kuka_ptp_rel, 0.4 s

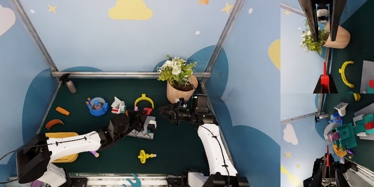R joints -3 67 56 -35 -63 61, 284 -173 267, 37 87 -33, -34 -20 -92, 25. L joints -59 91 55 25 -14 65, 289 -94 249, 70 -69 -17, -37 -15 -92, 9. Camera -117 -63 898, 63 0 -77, 0 -100 0

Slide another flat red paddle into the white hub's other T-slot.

R: GRIP(24.0)
L: PTP_REL {A1 -0.01, A2 -0.03, A3 0.33, A4 -0.74, A5 0.04, A6 -0.18}
L: GRIP(0.0)
